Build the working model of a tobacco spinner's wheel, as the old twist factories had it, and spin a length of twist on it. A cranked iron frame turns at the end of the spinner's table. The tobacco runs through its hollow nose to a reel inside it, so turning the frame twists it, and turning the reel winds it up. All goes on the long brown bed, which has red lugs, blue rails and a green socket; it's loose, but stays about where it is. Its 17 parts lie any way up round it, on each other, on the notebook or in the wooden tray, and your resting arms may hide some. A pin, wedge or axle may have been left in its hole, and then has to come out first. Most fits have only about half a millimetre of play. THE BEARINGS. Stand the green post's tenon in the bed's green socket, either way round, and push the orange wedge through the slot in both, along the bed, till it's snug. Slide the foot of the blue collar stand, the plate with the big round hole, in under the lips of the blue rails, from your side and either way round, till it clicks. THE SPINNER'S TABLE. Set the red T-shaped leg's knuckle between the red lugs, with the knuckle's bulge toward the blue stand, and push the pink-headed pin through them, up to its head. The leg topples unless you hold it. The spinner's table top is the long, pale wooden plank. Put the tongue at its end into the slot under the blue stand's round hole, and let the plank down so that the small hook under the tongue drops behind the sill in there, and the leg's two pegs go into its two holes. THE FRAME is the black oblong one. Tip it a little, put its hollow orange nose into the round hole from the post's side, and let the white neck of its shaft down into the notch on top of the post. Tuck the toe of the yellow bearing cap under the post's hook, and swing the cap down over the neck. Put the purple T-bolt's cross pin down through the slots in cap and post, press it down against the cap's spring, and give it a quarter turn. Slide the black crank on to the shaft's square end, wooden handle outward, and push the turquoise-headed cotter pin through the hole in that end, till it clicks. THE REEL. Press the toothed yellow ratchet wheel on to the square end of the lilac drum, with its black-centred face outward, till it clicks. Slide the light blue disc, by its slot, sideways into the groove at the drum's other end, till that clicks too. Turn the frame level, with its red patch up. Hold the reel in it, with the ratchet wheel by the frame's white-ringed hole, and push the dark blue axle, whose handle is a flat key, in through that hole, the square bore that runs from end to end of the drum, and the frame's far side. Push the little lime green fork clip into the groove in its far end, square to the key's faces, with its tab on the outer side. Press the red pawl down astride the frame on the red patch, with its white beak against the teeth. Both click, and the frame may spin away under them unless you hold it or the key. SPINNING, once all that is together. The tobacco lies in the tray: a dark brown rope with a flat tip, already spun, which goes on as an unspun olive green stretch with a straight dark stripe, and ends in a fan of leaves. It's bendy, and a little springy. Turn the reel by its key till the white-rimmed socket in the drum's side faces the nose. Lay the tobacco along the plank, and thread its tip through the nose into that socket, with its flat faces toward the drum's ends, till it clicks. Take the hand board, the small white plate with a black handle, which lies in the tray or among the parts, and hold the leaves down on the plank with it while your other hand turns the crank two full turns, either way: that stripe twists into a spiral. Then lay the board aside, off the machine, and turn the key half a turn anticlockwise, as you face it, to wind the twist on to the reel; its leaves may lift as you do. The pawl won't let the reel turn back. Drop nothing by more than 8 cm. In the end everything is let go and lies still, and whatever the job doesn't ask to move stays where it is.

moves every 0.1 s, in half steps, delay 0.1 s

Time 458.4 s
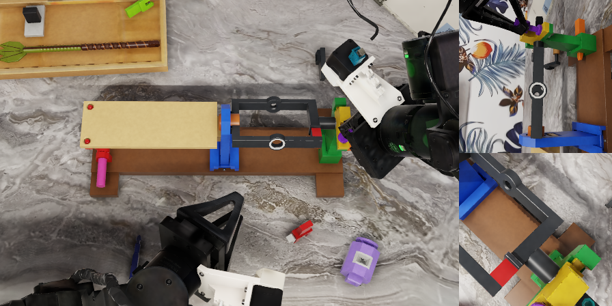C569 R543673326460585536568501573007 L509667297561528574501593464027

R493518495496432497494
R493518495496432497494
R495518494499434498494
R495518494499434498494
R495518494499434498494
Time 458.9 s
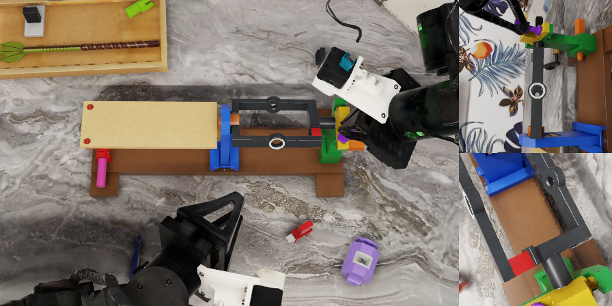C569 R542673326451585519537501593007 L509667297561528574501593464027

R495518496497434499494
R497518495497434499494
R499518494498434501494
R499518494498450501494
R498518496498468501494
